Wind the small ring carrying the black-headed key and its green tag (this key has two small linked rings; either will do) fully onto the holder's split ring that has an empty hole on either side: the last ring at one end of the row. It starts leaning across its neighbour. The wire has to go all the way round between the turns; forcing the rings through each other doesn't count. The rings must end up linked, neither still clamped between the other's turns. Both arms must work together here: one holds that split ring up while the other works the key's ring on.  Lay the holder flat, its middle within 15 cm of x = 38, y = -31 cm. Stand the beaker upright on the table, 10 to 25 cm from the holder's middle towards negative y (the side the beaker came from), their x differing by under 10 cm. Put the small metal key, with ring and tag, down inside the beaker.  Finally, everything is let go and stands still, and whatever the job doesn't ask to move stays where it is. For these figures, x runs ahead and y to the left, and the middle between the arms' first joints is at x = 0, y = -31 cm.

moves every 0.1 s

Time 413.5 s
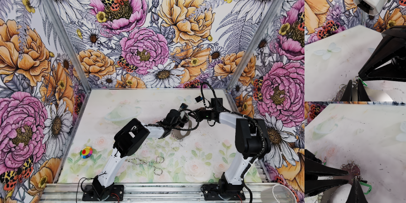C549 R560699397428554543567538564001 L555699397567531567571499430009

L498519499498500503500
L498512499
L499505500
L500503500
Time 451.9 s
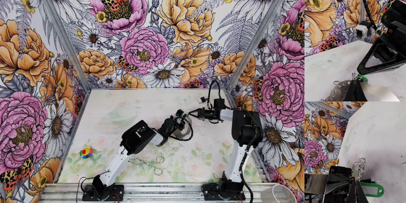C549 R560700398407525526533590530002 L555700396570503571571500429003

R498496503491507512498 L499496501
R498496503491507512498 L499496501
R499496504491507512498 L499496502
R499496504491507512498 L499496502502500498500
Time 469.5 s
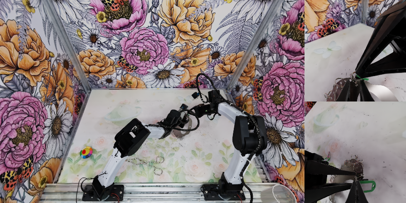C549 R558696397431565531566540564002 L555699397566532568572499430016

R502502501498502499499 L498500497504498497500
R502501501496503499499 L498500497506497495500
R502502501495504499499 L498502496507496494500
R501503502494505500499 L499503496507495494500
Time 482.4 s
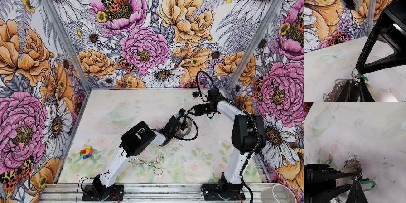C549 R558696398432568528570548553002 L555700397562511578578500438016

L504500502
L503500502
L502500502
L502500502
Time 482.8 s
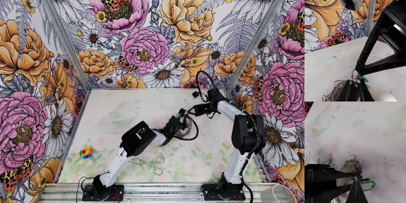C549 R558696398432568528570548553002 L555700397562511578578500438016

L502500501
hold
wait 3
L501500501500500500495
L501499501500500499495
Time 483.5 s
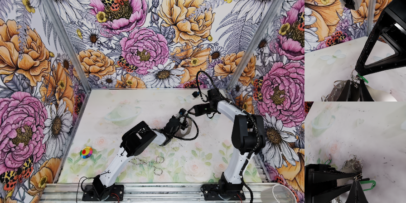C549 R558696398432568528570548553002 L555700397562511578578500438014

L501499500500500499494
L501498500501500499495
L500498500501500499495
L500498501501500499495
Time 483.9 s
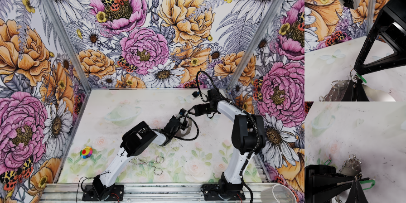C549 R558696398432568528570548553002 L556701397562511578578500438006

L500498501501500499495
L500498500500500499495
L501498500500500499495
hold
L500498500501500499507
hold
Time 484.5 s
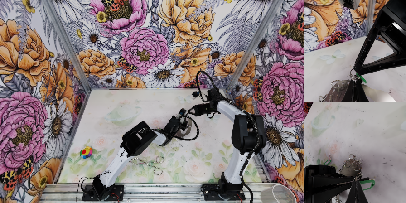C549 R558696398432568528570547553002 L556700397562511578578500438005

hold
hold
hold
hold
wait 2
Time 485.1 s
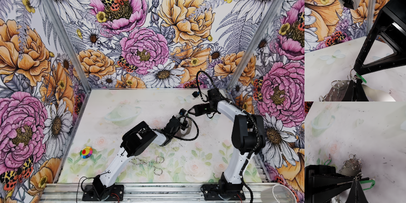C549 R558696398432568528570547553002 L556700397562510578578500438005

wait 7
R501500499 L500499500500501500500
R502501499499498501499 L500499500500502499500
R502501500499497502499
R502501500499496503499
R501500500499495503499 L500498500501502499500
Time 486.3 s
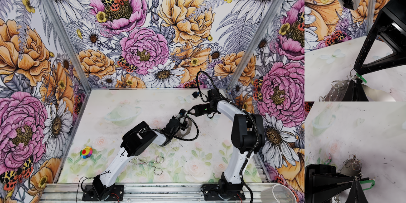C549 R558697398431567527568549554002 L556701397562511578578500438005

R502499500500495503499 L500496500502502498500
R502498500500495503499 L500495500502502498500
R502499500500495504499 L500495500502501498500
R502499501500495504499 L499495500502501498500
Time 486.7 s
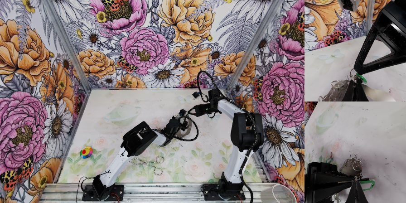C549 R559697398428565524564551557002 L556702396562510577578500437005

R503499501500495503499 L499495501503501498500
R503499501500495503499 L499494501503501498500
R503499501500495503499 L499494500503501498500
R503499501500497502499 L499494500502501498500
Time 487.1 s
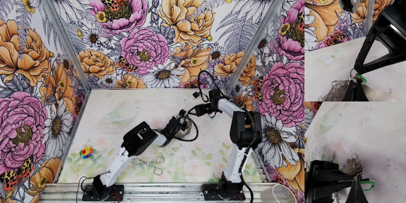C549 R559697398425562520560553560002 L556702396563509577578500437006

R503499500 L499494500
R503499501 L499494501
R503499501 L499494501
R503499501 L499494501
R503499501 L499494501
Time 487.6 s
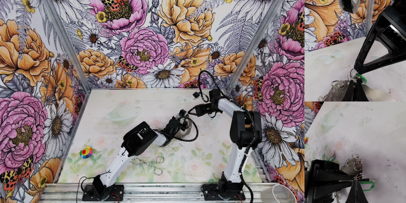C549 R559697398424562520559554560002 L556702396563509577578499437006

R502499501 L499494501
R502500501 L499495501
R502500501 L498496501
R502501501 L499496501
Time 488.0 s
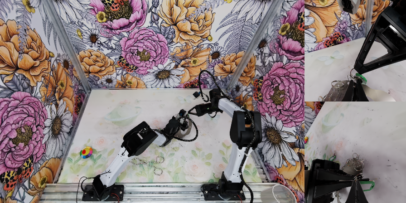C549 R559697398424562520559554561002 L556701396563508577577499436006

R502501501 L498497501
R502501501 L499497501
R502501501 L499497501
R502501501 L498497501
R502501501 L498497501
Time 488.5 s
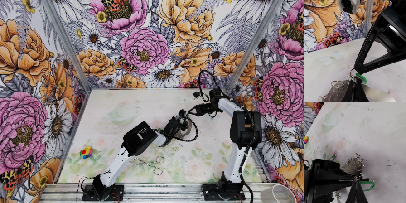C549 R559697398424562519559554561002 L556701396564508577577499436006

R501501501 L498497501
R501501501 L498497501
R501501501 L498497501
R501501501 L498497501
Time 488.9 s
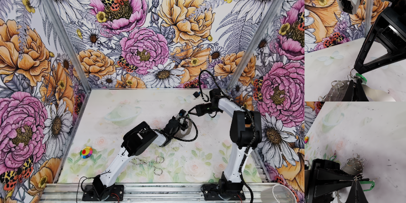C549 R559697398423561519558554560002 L556701396564508577577499436006

R501501502 L498497501
R501501502 L499497501
R501502501 L499498502
R502501502 L499497502
R502501501 L499497501
R502501501 L499497501
R502501501 L499497501
R502501501 L499497501
R502501502 L499497502
R502501502 L499497501
R502501501 L500497501
R502501501 L500497501
R501501501 L500497501
R502501501 L500497501
R502501501 L500497501
R501501501 L500497501
L500497501
R501501501 L500497501
R502501501 L500498501
R501501501 L500498501
R501501501 L500498501
R502501501 L500498501
R502501501 L500497501
R502501501 L500498501
L500498501
R501501501 L500498501
L500498501
R501501501 L500498501
L500498501
L500498501
L500498501
L500498501
L500498501
L500498501
L500498501
L500498501
R501501501498501502499 L500498501
R501501501496501506499 L500498501
R502502502494502508499 L500498501
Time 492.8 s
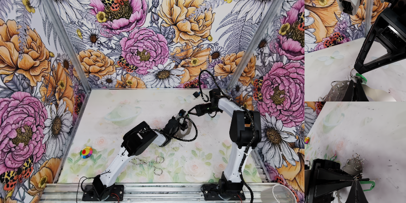C549 R559697398422560518557556560002 L556701397564508577577499436006

R503502501493503510499 L501498500
R504501500492503511499 L502497499
R504500500491503511499 L502496498
R504500500491504512499 L502496499
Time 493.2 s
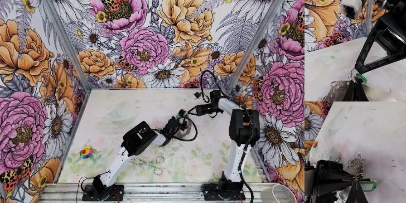C549 R559698398417554516553566554002 L556702397564508577577500436006

R503501501491504511499 L502496499
R503500500492504511499 L502496499
R502500500492504512499 L501496499
R502500499494503509499 L501496499
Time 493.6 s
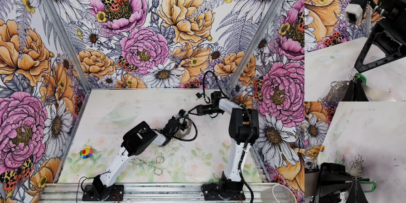C549 R560698399413548515549574547002 L556702397564508576577500436005

R502500499496502507499 L501496499
R501499498498501505499 L501496499
R501499498498500504499 L501496499
R501499498499500504499 L501496499
